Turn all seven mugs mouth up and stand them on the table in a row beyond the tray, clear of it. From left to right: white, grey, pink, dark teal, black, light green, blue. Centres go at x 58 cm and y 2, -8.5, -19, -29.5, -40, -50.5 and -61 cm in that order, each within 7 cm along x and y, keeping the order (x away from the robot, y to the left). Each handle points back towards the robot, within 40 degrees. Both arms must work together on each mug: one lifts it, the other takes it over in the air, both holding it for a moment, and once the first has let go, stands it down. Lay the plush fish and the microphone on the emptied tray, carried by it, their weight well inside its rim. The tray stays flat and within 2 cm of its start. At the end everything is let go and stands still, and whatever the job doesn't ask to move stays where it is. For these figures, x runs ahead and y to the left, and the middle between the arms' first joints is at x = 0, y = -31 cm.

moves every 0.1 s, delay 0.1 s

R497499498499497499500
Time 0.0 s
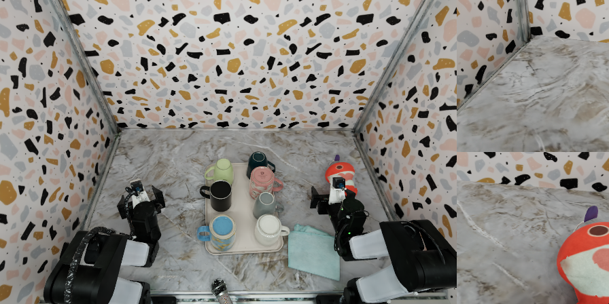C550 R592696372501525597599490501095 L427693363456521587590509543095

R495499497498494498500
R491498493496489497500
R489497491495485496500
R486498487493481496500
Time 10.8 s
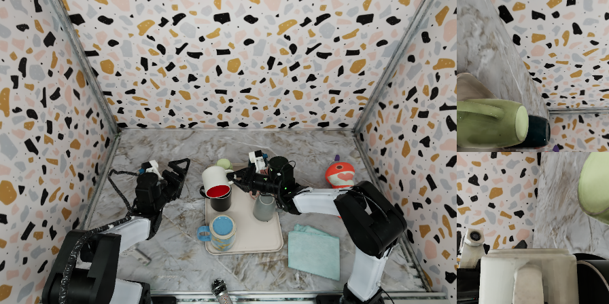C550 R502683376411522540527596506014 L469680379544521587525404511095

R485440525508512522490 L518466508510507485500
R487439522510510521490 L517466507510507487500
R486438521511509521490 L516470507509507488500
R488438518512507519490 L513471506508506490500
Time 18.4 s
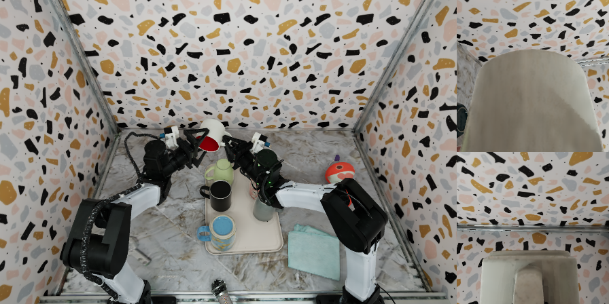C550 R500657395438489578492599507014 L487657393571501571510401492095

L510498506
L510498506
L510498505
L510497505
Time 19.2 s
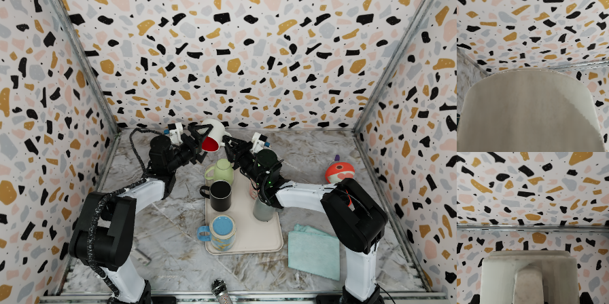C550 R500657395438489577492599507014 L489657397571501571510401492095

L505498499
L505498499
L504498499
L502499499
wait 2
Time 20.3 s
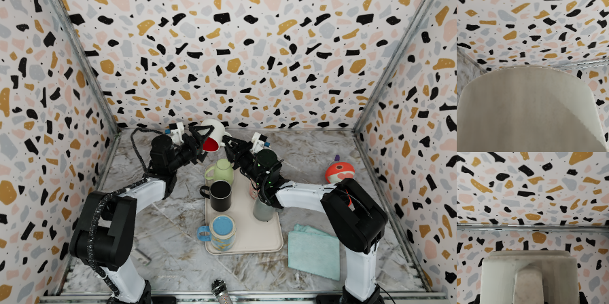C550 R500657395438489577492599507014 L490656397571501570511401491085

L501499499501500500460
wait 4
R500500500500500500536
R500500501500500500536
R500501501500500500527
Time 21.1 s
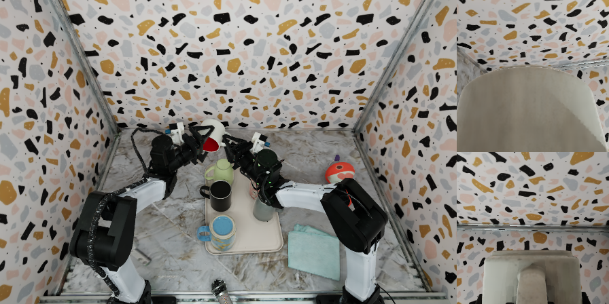C550 R500656395438487577490599509048 L491657397571502570511401492085

R499505501 L498496500
R499505501 L498495499
R499505501 L498495499
R505507494 L496495502
R510508487 L493494505
R517510478 L494494504501502499490
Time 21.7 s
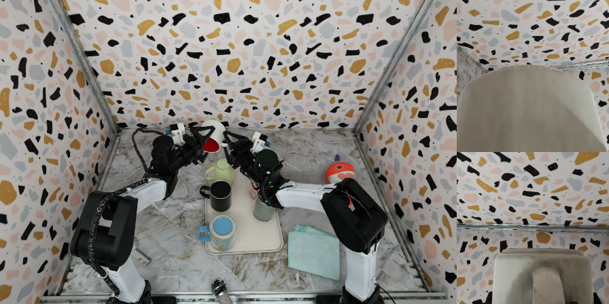C550 R501657394438488577491599508048 L491658397571502571511401492085

R522507473 L494493502501504499490
R524500473500495500500 L496490498501506499490
R524496474500491499500 L498488493501508498490
R522494478500485498500 L501487488500510498490
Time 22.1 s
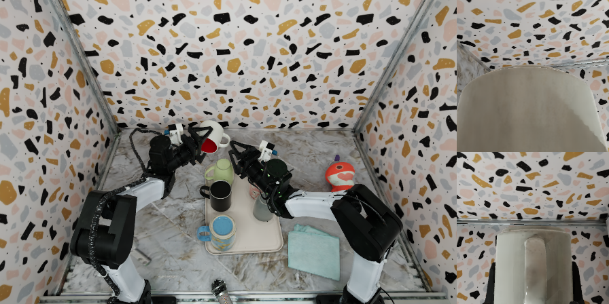C550 R507658385434490575492599507048 L489659397573503568511401493085

R521496481499481497500 L502486484499511497490
R516500482498476496507 L504485480498512497490
R511507481496473494507 L504483476498513496490
R507511481494470493508 L504481472497514496490
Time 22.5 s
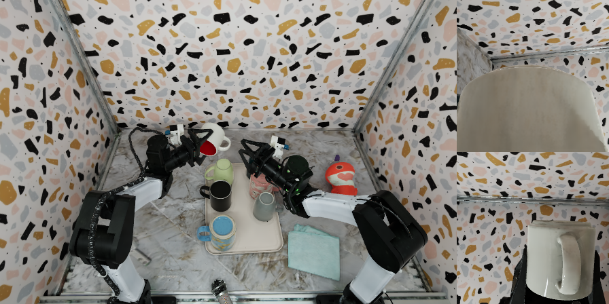C550 R514652382424487564491599510053 L490659394578503562509401494085

R504513480493469492505 L504481469497514496490
R503509481494468493505 L505483468497514496490
R502503483495469494500 L505485469496514496490
R500503487495476495500 L503488476496511497490
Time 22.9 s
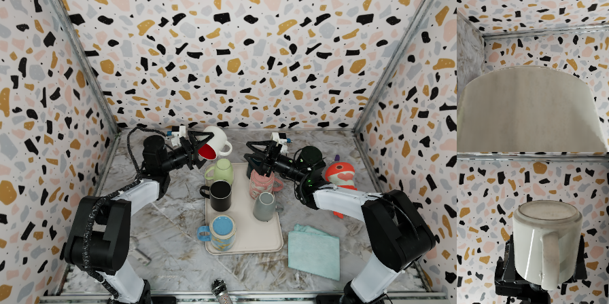C550 R518651377407491537494600507061 L492656386586502551505400496085

R500510490494479494500 L502489479497510498490
R499517492492481494500 L501489480497508498490
R501519496491483494500 L501490480497508498490
R502519499492486494500 L500490483497506498490
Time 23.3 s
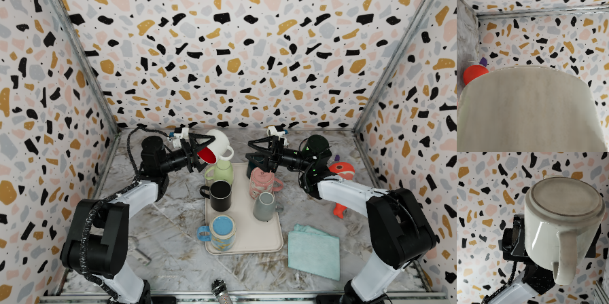C550 R518648374402494518495600507061 L493655381590501544503400497085

R502517500492488495500 L500491485497506498490
R502516501493488495500 L500491485496505498490
R503516502493488495500 L500492485496506498490
R503516502493489495500 L500491485497505498490
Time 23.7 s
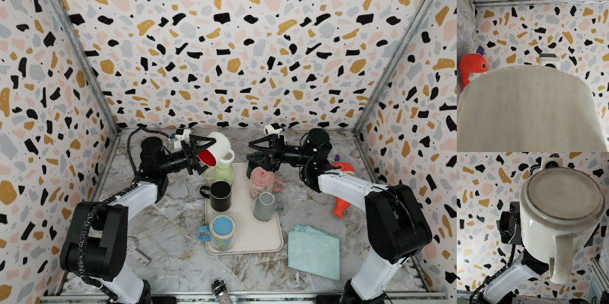C550 R519647373400496505496600506061 L494654378592501539502400498085

R503517503492492495500 L499491488497504499490
R502518503492495496500 L498492490498503499490
R502519505492498497500 L498492492
R502519506493500497500 L498493494
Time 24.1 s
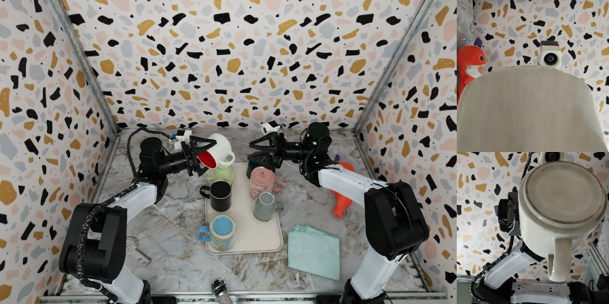C550 R519647371400498497497600505061 L494654377593501537501400499085

R502518508493501497500 L498493494
R502517508493501497500 L498493495
R502515507494501498500 L498494495
R501510505496501499500 L498497497
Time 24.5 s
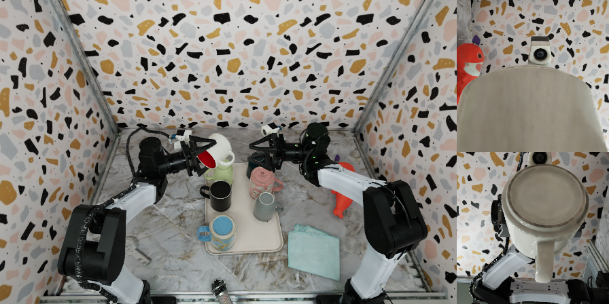C550 R519651373400499497499600501061 L494652376593500536501400499085

R500503502
L500502500
L500502501
hold
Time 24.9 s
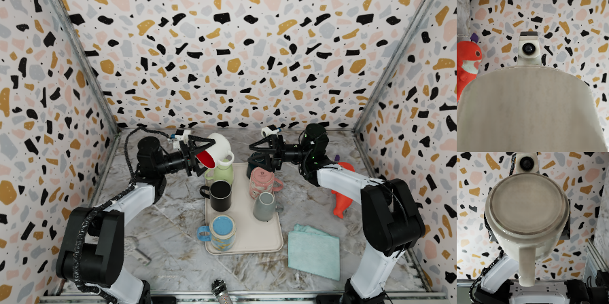C550 R520652373400500498500600500061 L494652375593500536500400500085

hold
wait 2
R490499500499499500500
R480498500499498501500
R473498497
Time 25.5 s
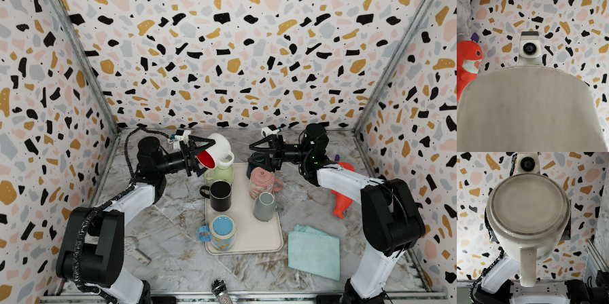C550 R519651374400500498500600499061 L494652375593501536500400501085

R470499493
R478499493
R482497495
R483497496
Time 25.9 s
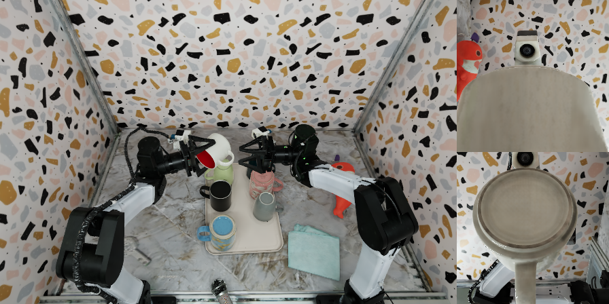C550 R511652371400500495500600497061 L494652375593501536500400501085

R482497495
R486497496
R487497496
R489497497
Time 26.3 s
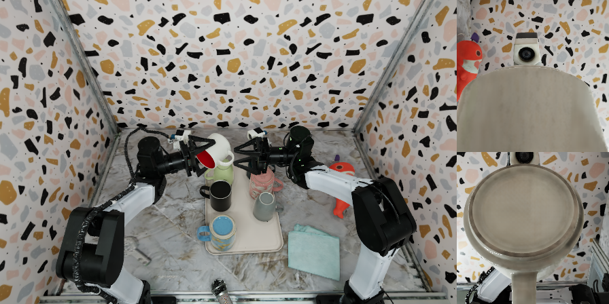C550 R508652370400500496500600497061 L494652375593501536500400501085

R488497497
R487497495
R487497495
R488498496
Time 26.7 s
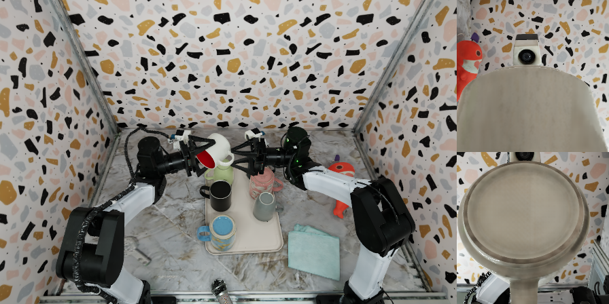C550 R505652369400500497500600498061 L494652375593501536500400501085

R491498498
R494498499
R495498500
R495498499
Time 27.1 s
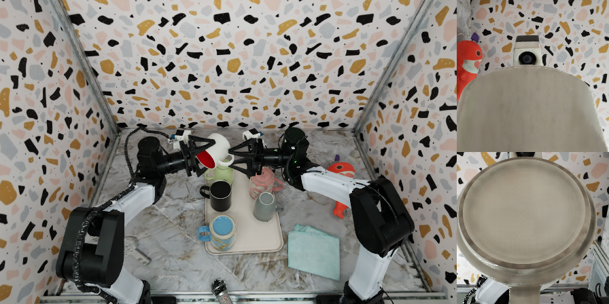C550 R504652369400499497500600498061 L494652375593501536500400501085

R496498499
R496500499
R497501499501500500460
R499501500501500500460
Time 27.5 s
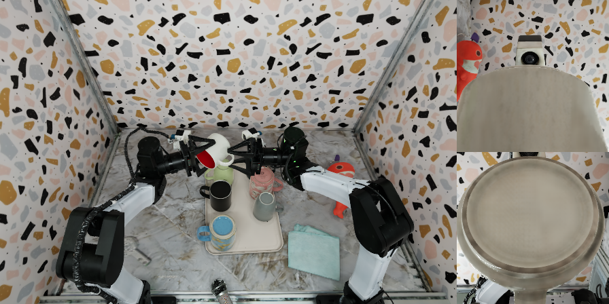C550 R503651369400499497499600498043 L494652375593501536500400501085

R500500500501500500460
R500500500501500500478
R500500500500500500486
R500500500500500500486
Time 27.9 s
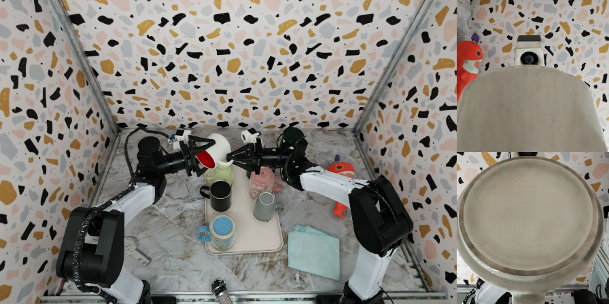C550 R503651369400499497499600499015 L494652375593501536501400500085

R500500500501500500486
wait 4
L500500500499500500514
L500500500499500500511
L500500500499500500510
R501497499
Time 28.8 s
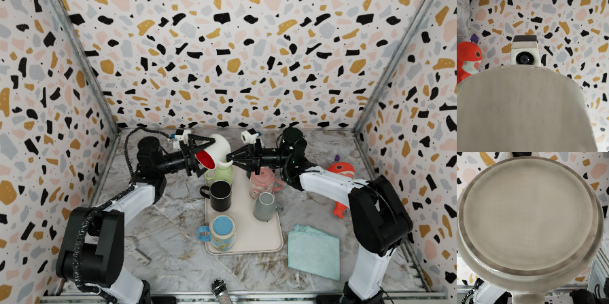C550 R503652369400500497500600499015 L494651375593500536500400499095

R501497499
R501497499
R505497501 L492502497
R509497502 L483502494
R516497505 L473502490
R522497506 L467503484
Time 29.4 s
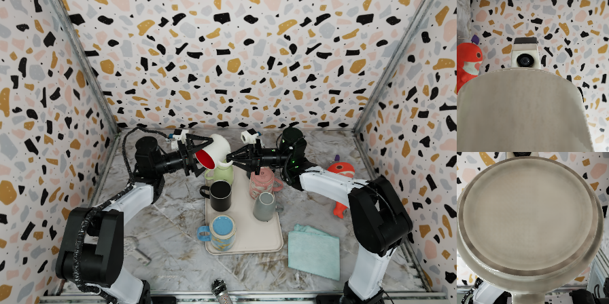C550 R503652369400500497500600498015 L489651376593500537500400499095

R523498511501502501490 L472505481498498500500
R520499512501504501490 L478509482497497500500
R510500511502507501490 L487516487496493500500
R502502510502509501490 L491521493495489499500
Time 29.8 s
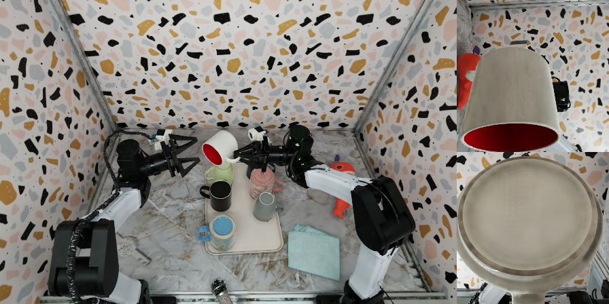C550 R509653373400500500500600497015 L480649373591499542500400496095

R497504514502513501490 L494523499494483499500
R493504516503515502490 L494521505495478499500
R489504518504517502490 L496519509496475499500
R485503517505518502490 L499520511497474499500
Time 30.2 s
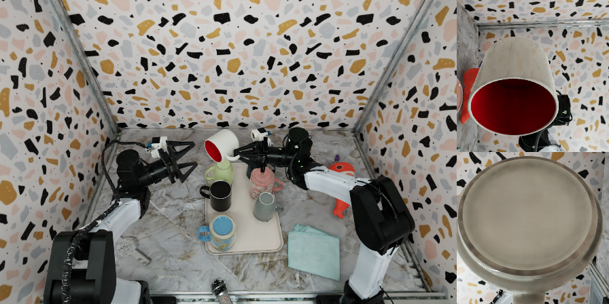C550 R507657378401503514502600494015 L479653373582499557501400497095

R483500518506519503490 L499521514496472498500
R485496519508520503490 L497522515496471498500
R492491515509515504490 L494518511497477499500
R494487514509514504490 L492515510498478499500
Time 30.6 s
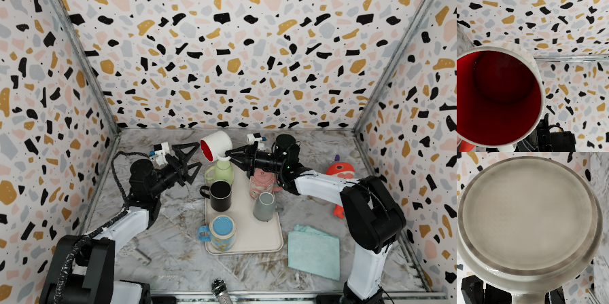C550 R501663382404507528504600491015 L482656376569500572500400499095

R495484513510513505490 L492513508498480499500
R494482512510512505490 L496514506498482499500
R493481508511509506490 L496515504497486499500
R494478507511507506490 L495516503497487500500
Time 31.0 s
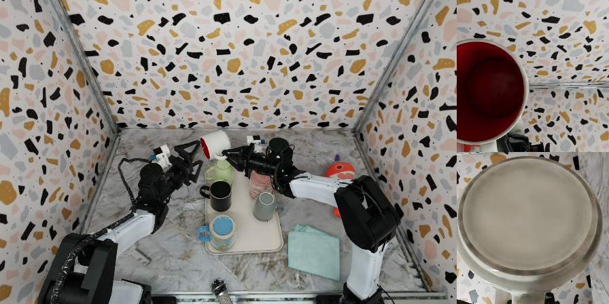C550 R499667385409510540506599489015 L482657379555498583500400498095

R495474507512507507490 L495519503496488500500
R495471507512507507490 L498521503496488500500
R494469507513507507490 L498523503496489500500
R494467506513506508490 L497524502495490501500
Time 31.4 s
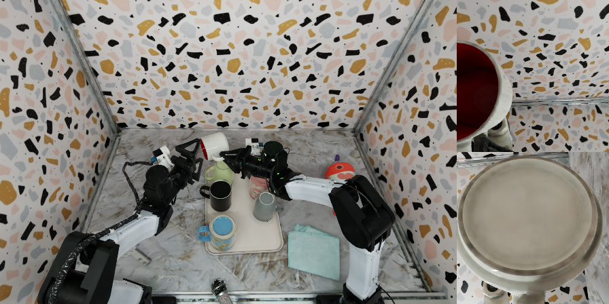C550 R497670387412512546507599488015 L482657381546497589500400497095

R496465505513504508490 L496522500495493501500
R498462504513502509490 L496519499496495501500
R499460504513501509490 L497519498496497501500
R499459503513500509490 L499519497496499501500
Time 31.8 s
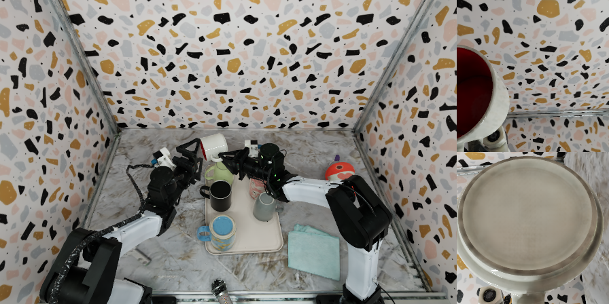C550 R496671387414513549508599488015 L481657382541497591499400497095

R498459502513500509490 L501520496495499501500
R498461502513500509490 L501518497496500501500
R499465501512500508490 L501511498
R500472500509500506490 L500505500
